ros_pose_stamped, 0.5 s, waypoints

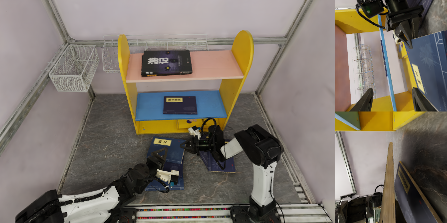R 302 -6 68, 6 98 -19, -2 -19 -98, 6. L 219 82 154, 81 -55 -19, -12 17 -98, 56. Camera -134 71 872, 64 -1 -77, -2 -100 0
right_pose: {position: {x: 0.3020, y: -0.0059, z: 0.0680}, orientation: {x: -0.772, y: 0.027, z: -0.014, w: 0.635}}
right_gripper: {position: 0.0059}
left_pose: {position: {x: 0.2191, y: 0.0818, z: 0.1537}, orientation: {x: -0.335, y: 0.696, z: -0.550, w: 0.317}}
left_gripper: {position: 0.0556}

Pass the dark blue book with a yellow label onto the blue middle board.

right_pose: {position: {x: 0.2922, y: -0.0516, z: 0.1429}, orientation: {x: -0.734, y: 0.076, z: -0.041, w: 0.673}}
right_gripper: {position: 0.0000}
left_pose: {position: {x: 0.2058, y: 0.0483, z: 0.1908}, orientation: {x: -0.349, y: 0.621, z: -0.605, w: 0.356}}
left_gripper: {position: 0.0563}
